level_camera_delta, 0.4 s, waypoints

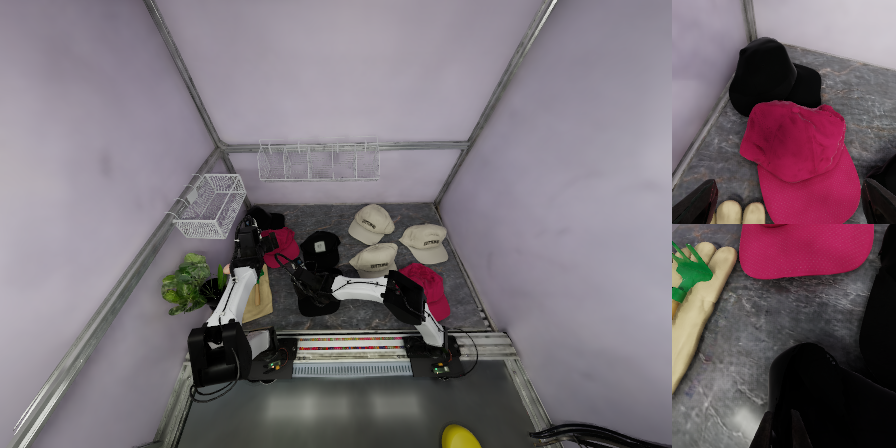R -155 812 337, -53 73 44, 77 19 60, 14. L -318 683 472, -24 56 79, 95 -4 31, 91. Camera 872, 0 77 63, 100 0 0

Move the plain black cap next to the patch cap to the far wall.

R493449508504501511486 L500500500500500500500
